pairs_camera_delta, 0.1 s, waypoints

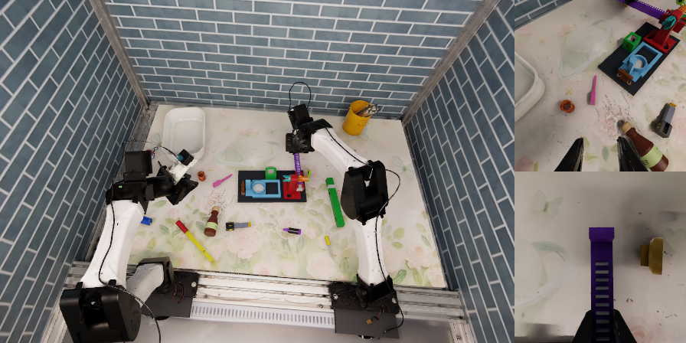R 149 -94 1030, -3 9 100, 100 1 3, 18. L -205 31 822, 51 -9 85, 70 63 -35, 33. Camera 911, 2 -51 -86

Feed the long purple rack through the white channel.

R: position x=+0 y=-11 z=+3 rotation rx=+3.6 ry=-0.4 rz=+0.2 grip=-14 | L: position x=+0 y=+0 z=+0 rotation rx=+0.2 ry=+0.1 rz=+0.3 grip=+1
